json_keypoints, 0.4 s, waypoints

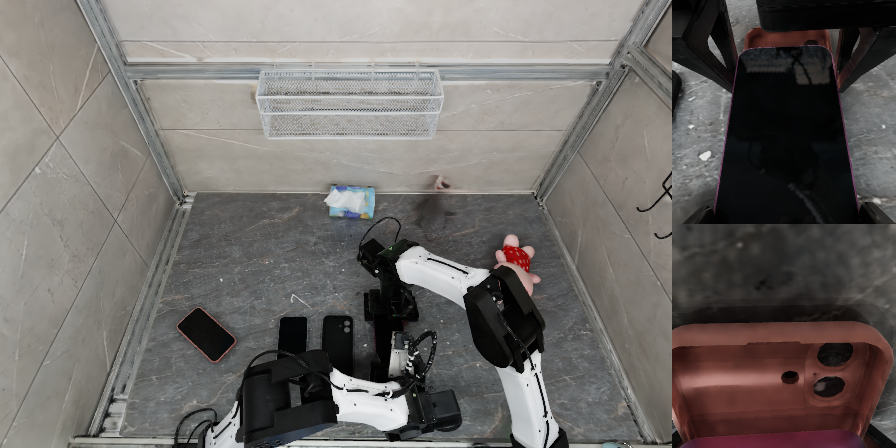R 306 -55 14, -11 -1 -99, 0 -100 1, 74. L 200 -55 37, 82 3 -58, 1 -100 -4, 71. Camera -108 68 899, 63 1 -77, 1 -100 0
{"right": {"points": [319.5, -54.3, 133.3, 306.7, -8.2, 13.6, 306.2, -102.5, 14.5]}, "left": {"points": [102.2, -58.0, 106.3, 200.3, -99.9, 35.1, 199.8, -9.2, 38.9]}}

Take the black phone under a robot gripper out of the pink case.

{"right": {"points": [319.1, -53.9, 135.4, 306.7, -16.8, 15.6, 306.4, -93.5, 16.4]}, "left": {"points": [102.3, -60.2, 113.6, 202.2, -97.1, 46.2, 201.7, -20.0, 47.4]}}
